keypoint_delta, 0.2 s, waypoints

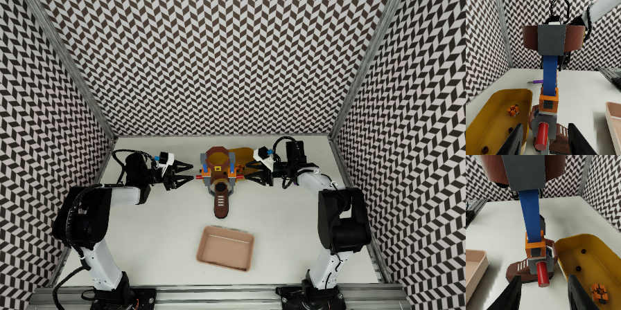R 51 703 497, -96 25 14, 14 -1 99, 45. L -164 696 488, 99 1 13, 13 2 -99, 45. Camera 892, -1 77 63, 100 1 0

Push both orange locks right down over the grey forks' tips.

R508494494498500500501497508 L494497497502500505496500513
